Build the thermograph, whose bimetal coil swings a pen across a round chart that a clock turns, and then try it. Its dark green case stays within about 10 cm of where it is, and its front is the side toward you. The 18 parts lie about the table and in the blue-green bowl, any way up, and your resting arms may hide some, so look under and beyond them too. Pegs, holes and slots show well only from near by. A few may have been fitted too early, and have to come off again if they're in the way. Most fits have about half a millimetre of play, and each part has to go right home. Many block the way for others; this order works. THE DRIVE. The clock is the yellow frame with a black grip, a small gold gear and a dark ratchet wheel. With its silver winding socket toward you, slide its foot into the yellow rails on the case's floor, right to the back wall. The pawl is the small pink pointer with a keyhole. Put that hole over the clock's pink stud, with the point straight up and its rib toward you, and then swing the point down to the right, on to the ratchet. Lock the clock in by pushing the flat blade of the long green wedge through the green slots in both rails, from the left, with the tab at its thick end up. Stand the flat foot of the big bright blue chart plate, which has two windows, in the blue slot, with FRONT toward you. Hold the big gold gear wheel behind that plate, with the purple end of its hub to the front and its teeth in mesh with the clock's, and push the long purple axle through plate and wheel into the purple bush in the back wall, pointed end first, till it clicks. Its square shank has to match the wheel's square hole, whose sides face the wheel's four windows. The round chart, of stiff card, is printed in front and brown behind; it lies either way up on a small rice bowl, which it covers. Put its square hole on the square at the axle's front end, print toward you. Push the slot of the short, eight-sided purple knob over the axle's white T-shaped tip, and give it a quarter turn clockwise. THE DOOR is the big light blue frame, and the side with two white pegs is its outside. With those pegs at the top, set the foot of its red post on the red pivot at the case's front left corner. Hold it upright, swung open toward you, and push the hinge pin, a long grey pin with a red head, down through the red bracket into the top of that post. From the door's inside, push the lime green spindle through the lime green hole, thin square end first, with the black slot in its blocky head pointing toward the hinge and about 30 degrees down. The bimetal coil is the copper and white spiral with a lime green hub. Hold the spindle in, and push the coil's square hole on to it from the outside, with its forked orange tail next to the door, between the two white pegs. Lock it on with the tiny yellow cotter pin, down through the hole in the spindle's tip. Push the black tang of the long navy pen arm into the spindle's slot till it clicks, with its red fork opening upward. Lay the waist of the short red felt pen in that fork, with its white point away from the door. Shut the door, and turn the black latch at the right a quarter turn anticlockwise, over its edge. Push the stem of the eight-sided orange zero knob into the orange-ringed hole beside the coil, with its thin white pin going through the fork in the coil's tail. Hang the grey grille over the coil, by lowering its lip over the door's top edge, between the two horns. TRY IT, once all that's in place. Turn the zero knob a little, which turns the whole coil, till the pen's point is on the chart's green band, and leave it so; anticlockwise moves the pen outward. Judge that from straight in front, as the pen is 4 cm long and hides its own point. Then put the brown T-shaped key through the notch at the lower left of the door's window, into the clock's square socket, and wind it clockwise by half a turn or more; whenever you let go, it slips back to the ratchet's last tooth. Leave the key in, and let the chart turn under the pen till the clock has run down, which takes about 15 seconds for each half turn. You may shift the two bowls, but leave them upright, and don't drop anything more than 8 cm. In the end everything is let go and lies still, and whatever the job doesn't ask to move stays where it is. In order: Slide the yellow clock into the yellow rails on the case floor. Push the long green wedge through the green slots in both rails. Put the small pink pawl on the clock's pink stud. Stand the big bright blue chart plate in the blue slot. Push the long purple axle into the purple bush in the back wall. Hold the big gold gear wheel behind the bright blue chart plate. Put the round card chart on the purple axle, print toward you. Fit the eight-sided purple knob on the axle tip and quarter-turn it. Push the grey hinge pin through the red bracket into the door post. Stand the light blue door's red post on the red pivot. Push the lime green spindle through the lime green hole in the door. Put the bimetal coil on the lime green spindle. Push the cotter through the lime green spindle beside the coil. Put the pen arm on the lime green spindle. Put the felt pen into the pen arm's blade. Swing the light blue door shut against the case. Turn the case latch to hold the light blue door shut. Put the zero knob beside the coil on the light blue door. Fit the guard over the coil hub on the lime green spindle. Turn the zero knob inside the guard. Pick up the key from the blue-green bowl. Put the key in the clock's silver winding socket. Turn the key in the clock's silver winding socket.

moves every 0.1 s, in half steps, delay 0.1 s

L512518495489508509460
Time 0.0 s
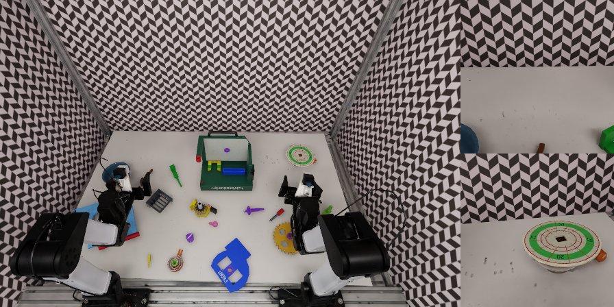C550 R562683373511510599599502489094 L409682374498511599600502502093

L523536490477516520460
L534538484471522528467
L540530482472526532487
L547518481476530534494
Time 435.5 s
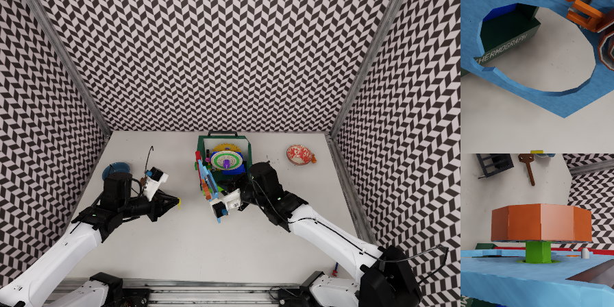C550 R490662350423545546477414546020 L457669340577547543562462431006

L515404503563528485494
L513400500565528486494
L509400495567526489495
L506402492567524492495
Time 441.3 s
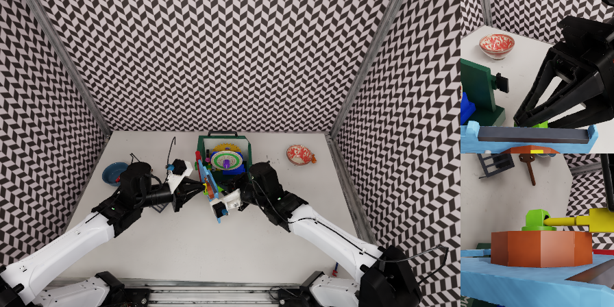C550 R490662350423545546477414546020 L479650342589526538541493409006

L499490508
L501490507
L501490507
L500490506
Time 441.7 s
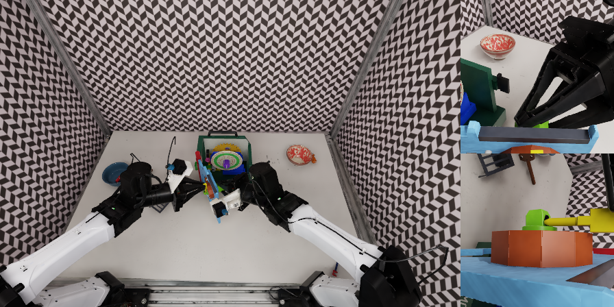C550 R491662350424545546477414546020 L479650342589526539542493409006

L501490504
L500490503
L500490503
L501492502
L500496500
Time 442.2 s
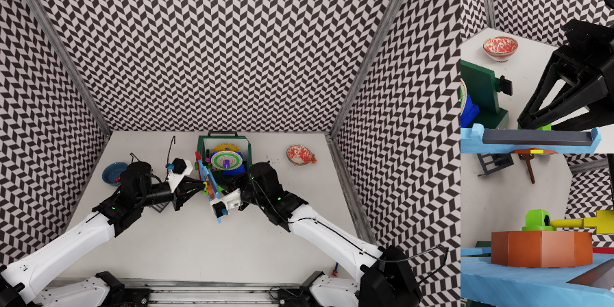C550 R491662350424545547477414546020 L479648343588525540543494410006

L499508496
L499508496
L500508497
L499508496
L499508496
L500508497
L500508497
L500508497
L500508497
L500508497
L500508497
L500508497
L499504493497506500495
L498502489497510497495
L495502491499508496495
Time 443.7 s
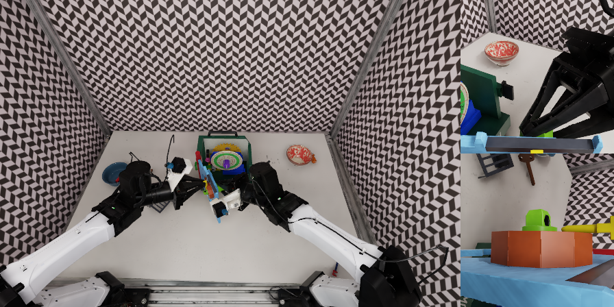C550 R490662350423545546477414546020 L480648343589524539542495409006

L492500497500506497494
L492504499
L493506501
L496506501
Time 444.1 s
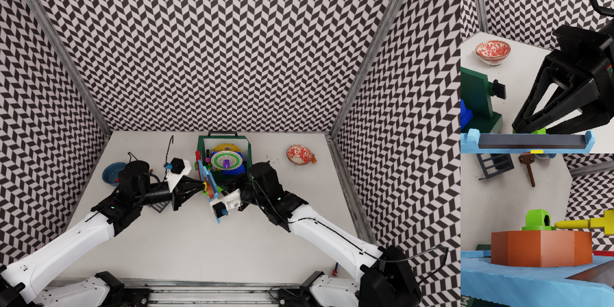C550 R490662349423545546477414546020 L479648342590523536538493408006

L494502502
L495496504
L495496504
L495496504
L495496504
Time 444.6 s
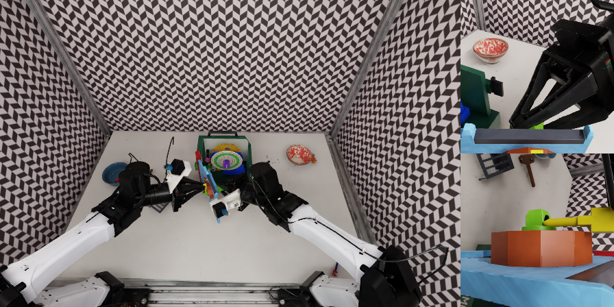C550 R490662349423545546477414546020 L479649341591524535538492408006

L495498504
L497498503
hold
hold
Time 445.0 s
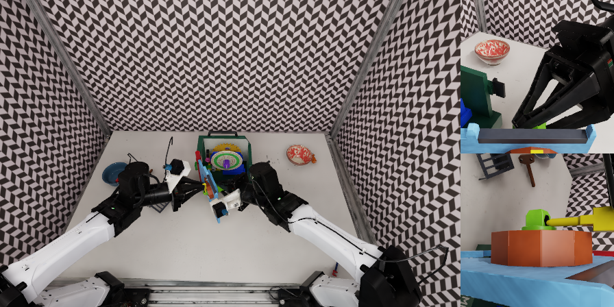C550 R490662349423545546477414546020 L479649342591523536538493408006

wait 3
L497500500
L496500501
L494498502
L495498504
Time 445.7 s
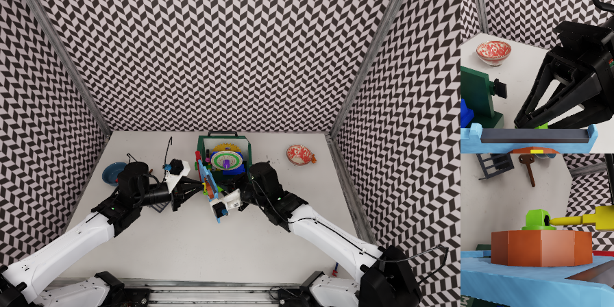C550 R490662349423545546477414546020 L478649342590523536538494408006

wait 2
L503498497
L503498497
L503498497
hold
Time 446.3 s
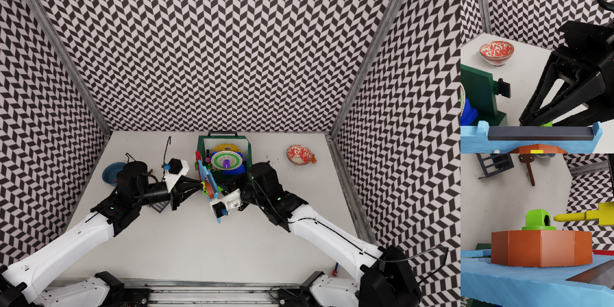C550 R490662350423545546477414546020 L478649343590523537539494408006

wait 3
L500500500
L501500502
L501502502
L501504502
L501506502
L501508502
L501512502
L501516502
L501514502
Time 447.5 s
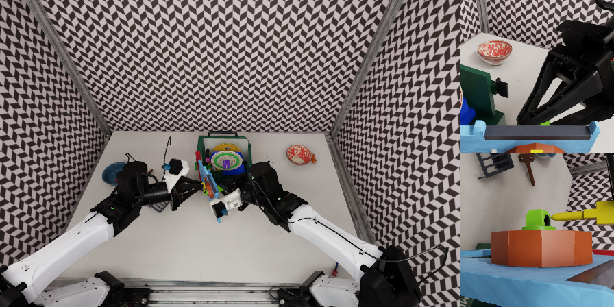C550 R490662350423545546477414546020 L478649342590523536538494408006

L501516502
L501516502
L500518500
L500518500
L500516500
